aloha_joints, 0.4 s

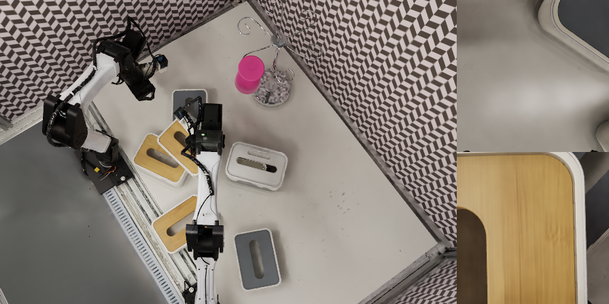R joints 54 136 137 -71 -17 -46, 273 156 147, -5 43 -90, 98 21 5, 46. L joints 30 79 62 -69 12 30, 223 395 123, 16 -14 -98, 0 -99 15, 68. Camera 139 -219 1380, 15 22 -96, 83 -56 0
[0.531, 1.375, 1.077, -1.196, 0.213, 0.517, 0.71, 0.941, 2.370, 2.393, -1.246, -0.297, -0.806, 0.49]

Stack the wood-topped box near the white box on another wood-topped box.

[0.531, 1.375, 1.077, -1.196, 0.213, 0.517, 0.72, 1.027, 2.392, 2.429, -1.274, -0.374, -0.885, 0.01]
